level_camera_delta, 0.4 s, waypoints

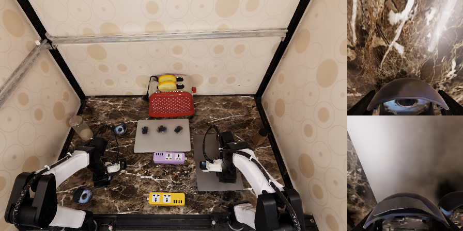R 202 835 304, 0 100 3, 11 -3 99, 72. L -357 882 311, -1 100 -2, 24 -1 -97, 87. Camera 903, -3 79 61, 100 3 0

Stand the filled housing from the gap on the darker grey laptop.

R530511491496486500489 L500500500500500500499
